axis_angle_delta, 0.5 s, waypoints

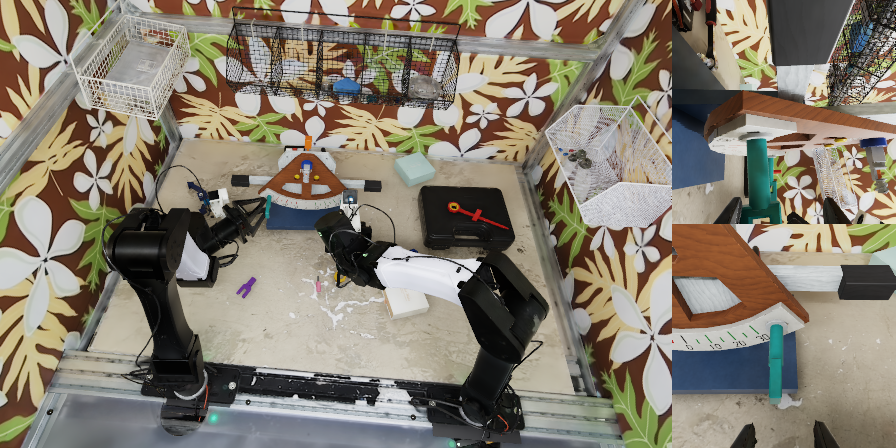R 361 -3 133, 86 7 -51, 8 -100 -1, 33. L 399 211 124, 74 -68 1, -6 -4 100, 46. Camera -158 2 876, 57 2 -82, 8 -100 3

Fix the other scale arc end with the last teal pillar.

right position: 0.0 0.0 0.0; rotation: 0.59 -0.77 0.22 0.2; gripper: 3.4
left position: -3.2 2.0 -1.5; rotation: -0.07 1.00 -0.02 3.9; gripper: 4.7
